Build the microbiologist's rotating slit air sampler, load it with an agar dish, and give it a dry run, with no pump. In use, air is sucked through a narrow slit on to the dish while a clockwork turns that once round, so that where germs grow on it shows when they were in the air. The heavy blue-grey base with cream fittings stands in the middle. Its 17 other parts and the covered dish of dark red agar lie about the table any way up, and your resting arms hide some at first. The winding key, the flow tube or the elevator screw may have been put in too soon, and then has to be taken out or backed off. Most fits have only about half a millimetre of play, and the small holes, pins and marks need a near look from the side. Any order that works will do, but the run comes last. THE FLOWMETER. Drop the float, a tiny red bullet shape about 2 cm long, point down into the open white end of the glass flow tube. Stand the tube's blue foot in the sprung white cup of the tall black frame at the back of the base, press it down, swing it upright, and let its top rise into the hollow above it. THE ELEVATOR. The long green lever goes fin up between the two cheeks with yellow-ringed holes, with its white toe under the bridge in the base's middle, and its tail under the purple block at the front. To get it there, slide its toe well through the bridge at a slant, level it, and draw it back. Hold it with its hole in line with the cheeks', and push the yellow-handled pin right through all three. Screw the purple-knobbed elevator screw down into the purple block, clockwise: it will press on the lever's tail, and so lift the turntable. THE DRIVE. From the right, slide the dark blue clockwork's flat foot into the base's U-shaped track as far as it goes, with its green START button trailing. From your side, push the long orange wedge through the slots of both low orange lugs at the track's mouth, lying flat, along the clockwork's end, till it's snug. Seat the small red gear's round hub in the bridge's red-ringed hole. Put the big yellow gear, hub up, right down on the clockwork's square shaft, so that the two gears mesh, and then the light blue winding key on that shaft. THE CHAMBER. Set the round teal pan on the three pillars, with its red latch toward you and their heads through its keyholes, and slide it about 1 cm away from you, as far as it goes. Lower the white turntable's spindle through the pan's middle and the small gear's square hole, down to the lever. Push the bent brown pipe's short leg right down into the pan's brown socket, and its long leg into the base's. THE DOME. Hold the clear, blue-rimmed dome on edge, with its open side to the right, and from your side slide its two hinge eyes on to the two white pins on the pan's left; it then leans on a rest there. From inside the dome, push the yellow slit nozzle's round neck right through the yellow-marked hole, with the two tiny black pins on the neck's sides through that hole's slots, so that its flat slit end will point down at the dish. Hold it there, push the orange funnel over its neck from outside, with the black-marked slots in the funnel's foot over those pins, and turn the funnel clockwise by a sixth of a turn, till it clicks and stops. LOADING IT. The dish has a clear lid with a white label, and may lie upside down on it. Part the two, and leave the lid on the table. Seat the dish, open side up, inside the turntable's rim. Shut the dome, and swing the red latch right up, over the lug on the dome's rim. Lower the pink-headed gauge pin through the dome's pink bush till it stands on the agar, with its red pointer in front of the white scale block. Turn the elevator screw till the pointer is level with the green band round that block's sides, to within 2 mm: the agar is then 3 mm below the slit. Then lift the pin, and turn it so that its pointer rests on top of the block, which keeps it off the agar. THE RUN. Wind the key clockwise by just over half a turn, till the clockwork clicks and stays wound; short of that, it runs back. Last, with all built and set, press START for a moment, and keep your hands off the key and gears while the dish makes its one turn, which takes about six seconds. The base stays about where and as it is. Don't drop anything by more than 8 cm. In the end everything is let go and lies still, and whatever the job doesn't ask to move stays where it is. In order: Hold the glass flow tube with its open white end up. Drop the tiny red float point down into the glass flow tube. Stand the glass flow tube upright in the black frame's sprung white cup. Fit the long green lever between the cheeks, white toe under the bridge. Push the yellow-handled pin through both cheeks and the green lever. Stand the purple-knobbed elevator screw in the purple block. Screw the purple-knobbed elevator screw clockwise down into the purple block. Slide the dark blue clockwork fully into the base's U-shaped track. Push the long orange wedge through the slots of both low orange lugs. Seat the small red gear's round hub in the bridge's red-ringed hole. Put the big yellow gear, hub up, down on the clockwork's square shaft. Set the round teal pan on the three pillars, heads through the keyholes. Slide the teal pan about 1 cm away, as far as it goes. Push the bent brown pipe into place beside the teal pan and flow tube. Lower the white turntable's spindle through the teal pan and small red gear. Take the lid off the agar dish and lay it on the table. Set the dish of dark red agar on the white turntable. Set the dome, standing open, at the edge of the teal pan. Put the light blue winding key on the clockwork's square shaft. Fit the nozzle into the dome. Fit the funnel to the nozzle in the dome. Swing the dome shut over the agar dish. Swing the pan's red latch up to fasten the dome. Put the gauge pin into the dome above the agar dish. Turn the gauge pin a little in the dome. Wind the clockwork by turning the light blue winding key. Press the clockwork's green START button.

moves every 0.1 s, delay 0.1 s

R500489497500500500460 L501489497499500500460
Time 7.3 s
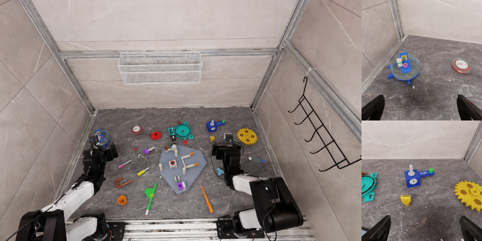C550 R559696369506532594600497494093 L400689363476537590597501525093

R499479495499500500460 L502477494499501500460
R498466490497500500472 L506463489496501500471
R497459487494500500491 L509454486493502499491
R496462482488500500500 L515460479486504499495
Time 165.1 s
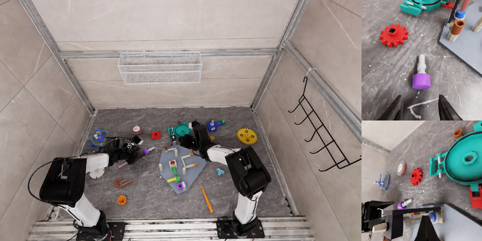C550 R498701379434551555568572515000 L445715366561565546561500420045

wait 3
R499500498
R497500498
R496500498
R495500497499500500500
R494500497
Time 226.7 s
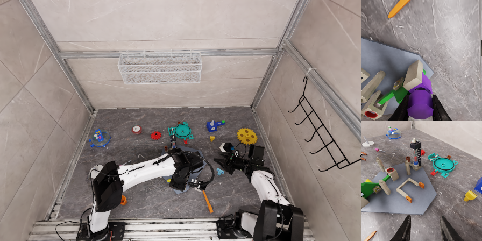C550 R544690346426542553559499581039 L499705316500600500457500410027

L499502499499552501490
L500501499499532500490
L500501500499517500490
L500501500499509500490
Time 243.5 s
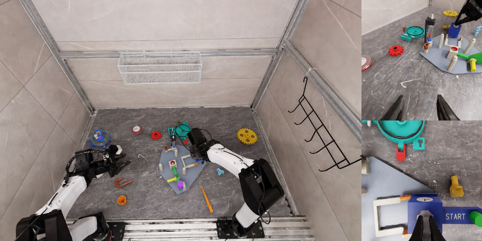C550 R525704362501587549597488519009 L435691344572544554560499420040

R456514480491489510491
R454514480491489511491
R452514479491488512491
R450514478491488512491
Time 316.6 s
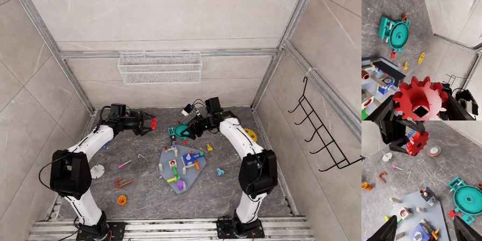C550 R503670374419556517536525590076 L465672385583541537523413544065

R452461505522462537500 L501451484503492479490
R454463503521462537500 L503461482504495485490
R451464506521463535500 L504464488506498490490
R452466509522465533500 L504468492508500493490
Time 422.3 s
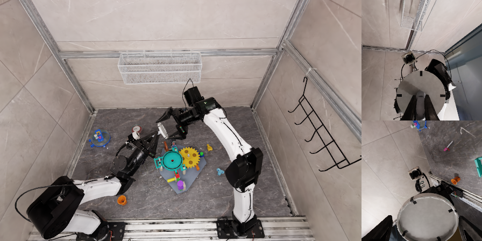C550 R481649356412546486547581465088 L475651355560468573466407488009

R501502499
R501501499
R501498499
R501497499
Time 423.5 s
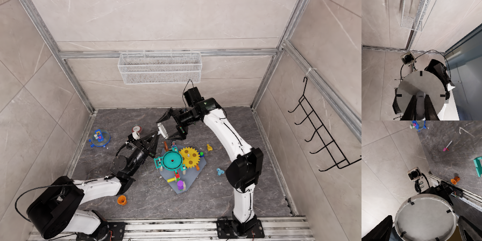C550 R481649356412546487548580464088 L475651355560468573466407488009

hold
R500500500500500500478
R500501500500500500478
R500501500500500500489
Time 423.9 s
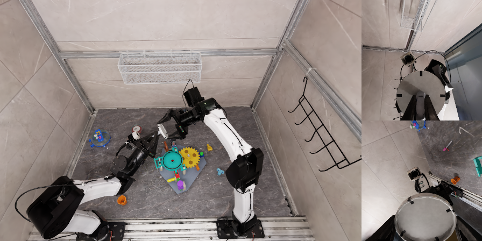C550 R481649356412546487548580464077 L475650355560468574466407488009

R500500500500500500491
R500500500500500500491
R500500500500500500491
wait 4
L500500500500500500523
L500500500500500500523
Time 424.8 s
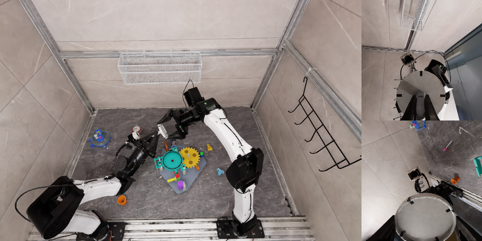C550 R481649356412546487548580464077 L475650355560468573466407488011

L500500500500500500518
hold
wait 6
R508514492505493492490 L496502497
R517527484511486483490 L491504494
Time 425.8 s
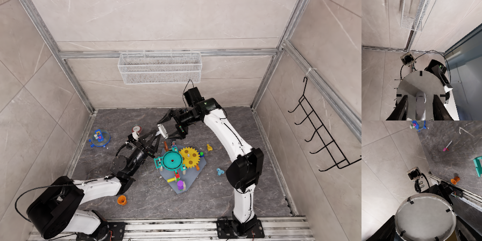C550 R481649355413547487548580464077 L475650355560468573466407488031

R519534486519479477490 L487507488
R516540492524474473490 L486510483
R514548499526473470490 L488516471510507516500
R515553504528473467490 L491521459520515531500
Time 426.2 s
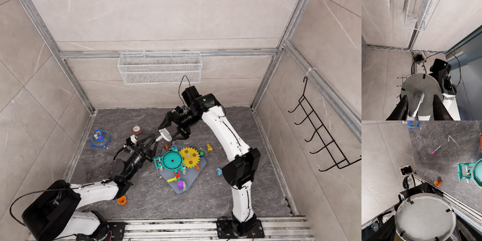C550 R483651352423561484563577493076 L473655351562472573469406490031

R518555509530474465490 L486523464527517539500
R520554514533475464490 L483523472529517541500
R517547511532474466490 L482542482525515544509
R511541507532473468490 L482556486520514546509
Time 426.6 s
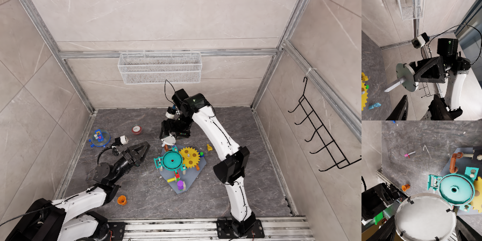C550 R486664354448585492579552532076 L464657343575477562499406466033

R509537506532474469490 L480557486518513544505
R509527508534474472490 L479553487517512541500
R503522503529478481490 L479546488516511537500
R496523497523483489490 L480540490516511534500
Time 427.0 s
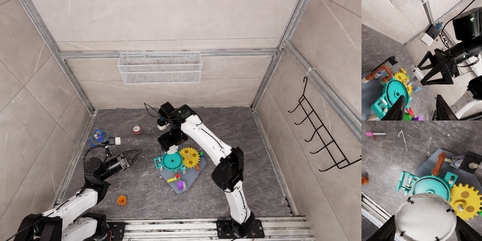C550 R488678351477597505576515563076 L455670342583500555534422448039

R500528495512490492490 L482533491516511532500
R505530496505495493490 L482530491515510530500
R505519502503498496490 L483529491515510529500
R504509503502499498490 L482530491515509529500
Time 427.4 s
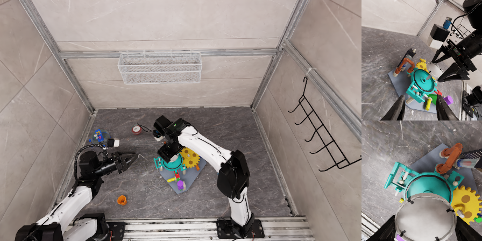C550 R488688347485598511568502573076 L447677342583517553553447433039

R501499504503499500490 L481529493515509530500
R501497504 L480529495516509530500
R502498502 L479527500515507529500
R503498501 L478527504514505528500
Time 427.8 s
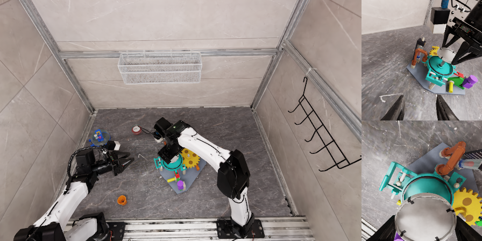C550 R488690347485598512567501574076 L441682342579531553560479423039

R504498501 L481525504508503521500
R504498501 L485523505503502514500
R504498501 L490518502499501508500
R503498501 L494512500498500504500
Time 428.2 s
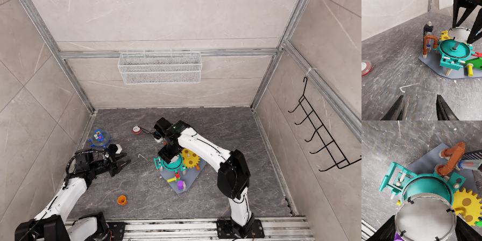C550 R488689347485598512567501574076 L436689344573541554560500420039

R503499500 L496506499
R502500500 L497505500
L498504499497500499500
L498504499497500499500
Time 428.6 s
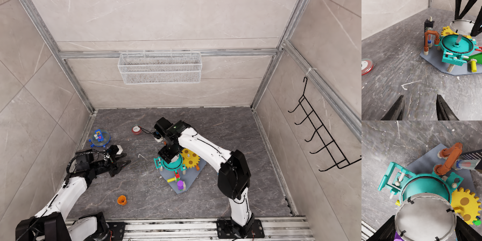C550 R488689348485598513567500574076 L435690344572543555559503420039

L499504499497500499500
L500502499497500499500
hold
hold
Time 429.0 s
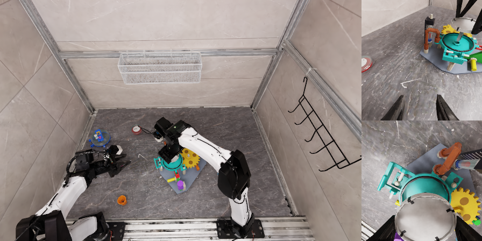C550 R489689348486598513567500574076 L435691344572544554560501420039

hold
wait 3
R501502501501501499490
R502503502502501499490
R502505502
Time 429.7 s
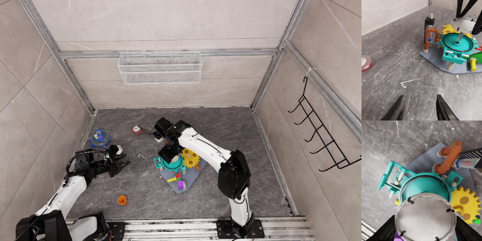C550 R489689348487598513567499574076 L435691344572544554560500420039

R500505502
R497504503
R497504503502501502490
R497505503
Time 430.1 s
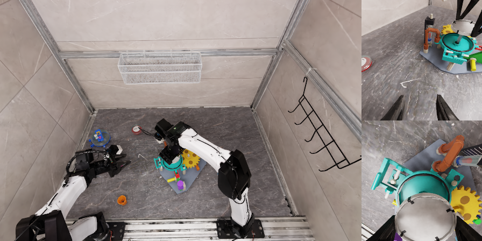C550 R490691347488598513567498574076 L435691344572544554560500420039

R498507502
R498508502
R498508501
R498508501
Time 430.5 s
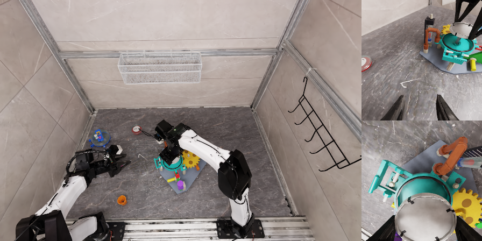C550 R490693348487598514567498574076 L435691344572544554560500420039

R499509501
R499510501
R499509501
R499506501
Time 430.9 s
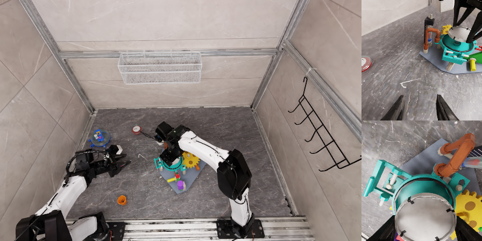C550 R490696348487598514567498574076 L435691344572544554560500420039

R499503501
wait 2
R500504501
R500507501
R500509501
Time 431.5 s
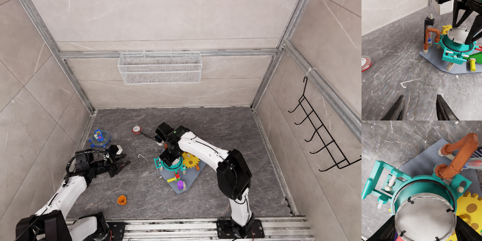C550 R489697348487598514567498574076 L435691344572544554560500420039

R500509501
R500509501
R500510501
R500507501
